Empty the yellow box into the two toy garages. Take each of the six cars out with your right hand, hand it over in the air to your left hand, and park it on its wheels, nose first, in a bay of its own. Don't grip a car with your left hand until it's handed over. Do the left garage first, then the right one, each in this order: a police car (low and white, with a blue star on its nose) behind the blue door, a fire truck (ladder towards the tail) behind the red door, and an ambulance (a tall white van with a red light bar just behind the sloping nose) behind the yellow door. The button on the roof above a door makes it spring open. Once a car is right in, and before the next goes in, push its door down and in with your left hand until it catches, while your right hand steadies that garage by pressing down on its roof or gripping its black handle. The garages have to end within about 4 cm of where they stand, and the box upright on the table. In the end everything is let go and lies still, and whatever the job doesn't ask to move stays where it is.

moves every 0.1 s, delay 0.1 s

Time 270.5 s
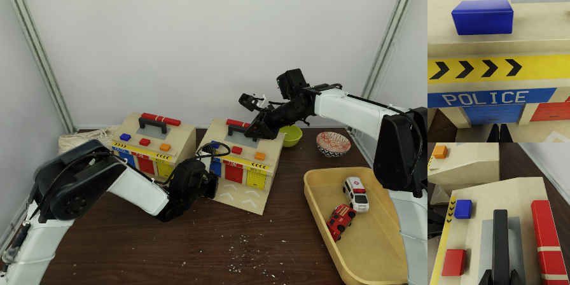C539 R524626418431567527537502593014 L498654405540533585591500458000

R508496508501504501490 L501483491502500498500
R508496508501504501490 L502484493502500497500
R508497507500504501490 L501488497502500497500
R508497507500504501490 L499496500
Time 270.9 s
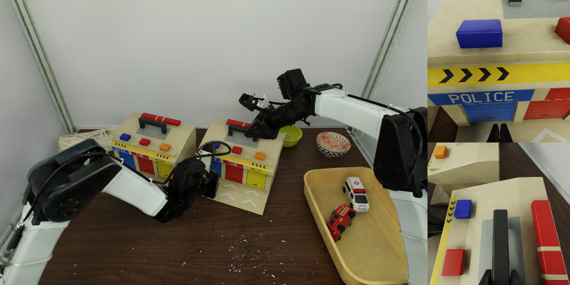C539 R524626418431567527537502593014 L499650402540532586590500457000

R507497506500504501490
R504497505501503500490
R501498503
R499498502
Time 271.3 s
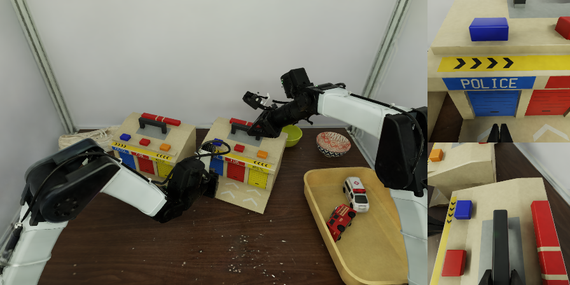C539 R527625419431567527540505591014 L498649402540531586591500458000

R499498501
R499499501 L500502501
R499499501 L500503500
R499499501 L500504500
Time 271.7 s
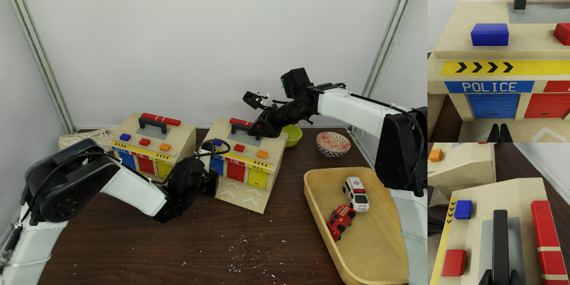C539 R527625419431567527541505591014 L498649402541530586591499458000

R499499502 L500504500
R499499501 L500504500
R499499501 L500503500
R499498501 L500503500
R499498501 L500503500
R499498501 L500503500
R499498501 L500503500
R509489496502500500540 L497498497498500502500
R520479491502500500540 L495492494496500503500
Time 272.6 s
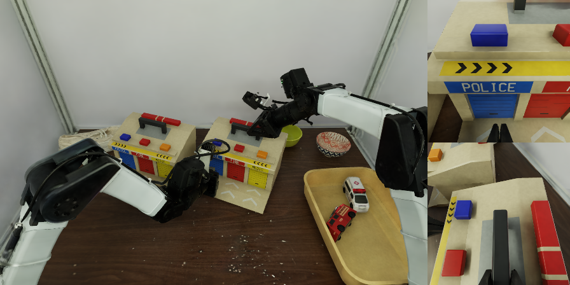C539 R527625419431567528541504591016 L498649402541530586591499458000

R530469487501499500540 L493487491495500503500
R524466488502497502512 L493484492495500502500
R523467485502497502508 L493472489495500502500
R519472480501497502500 L492467487494500502500
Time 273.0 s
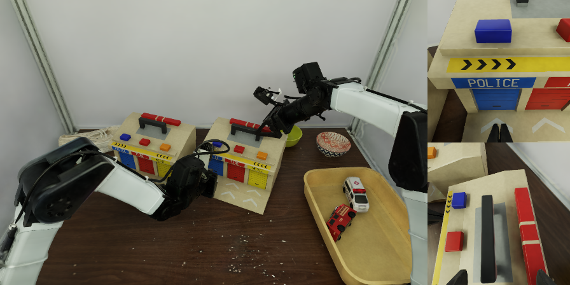C539 R536619419435568533547502588061 L497647401539535585591499458000

R517485474497503502500 L495466485492503504500
R518495471494509503500 L499465484492506504500
R518502471492515503500 L507470487492509504500
R516503476492519504500 L515474490493511504500
